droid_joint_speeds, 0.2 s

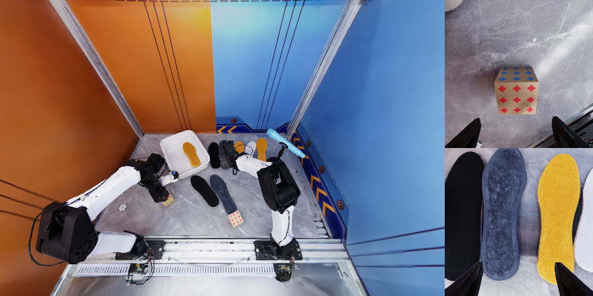R joints 28 115 77 -17 14 19, 455 -110 68, 61 3 -79, 7 -100 1, 76. L joints -13 83 58 -66 0 37, 227 250 97, -1 0 -100, -76 -65 0, 79. Camera -61 -64 788, 65 0 -76, 0 -100 -1

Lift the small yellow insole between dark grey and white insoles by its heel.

[-0.07, -0.02, -0.19, 0.14, 0.02, 0.05, 0.17, 0.00, 0.00, 0.00, 0.00, 0.00, 0.00, 0.13]
